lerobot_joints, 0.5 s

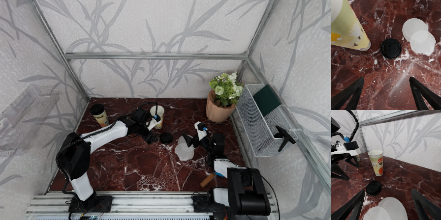R joints -2 75 17 46 -38 -6, 335 -207 166, 78 60 -16, 61 -79 -2, 94. L joints -37 105 77 -33 10 12, 343 14 116, 28 -43 -86, -79 -62 5, 90. Camera -121 -62 894, 64 0 -77, 0 -100 0
{"right_j1.pos": -1.5, "right_j2.pos": 75.0, "right_j3.pos": 17.0, "right_j4.pos": 46.0, "right_j5.pos": -38.4, "right_j6.pos": -6.2, "right_grip.pos": 100, "left_j1.pos": -36.6, "left_j2.pos": 104.6, "left_j3.pos": 76.9, "left_j4.pos": -33.0, "left_j5.pos": 10.0, "left_j6.pos": 12.1, "left_grip.pos": 96}

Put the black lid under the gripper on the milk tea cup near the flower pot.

{"right_j1.pos": -1.6, "right_j2.pos": 75.0, "right_j3.pos": 17.0, "right_j4.pos": 46.0, "right_j5.pos": -38.4, "right_j6.pos": -6.3, "right_grip.pos": 100, "left_j1.pos": -43.6, "left_j2.pos": 115.3, "left_j3.pos": 84.6, "left_j4.pos": -25.7, "left_j5.pos": 1.4, "left_j6.pos": 1.9, "left_grip.pos": 94}
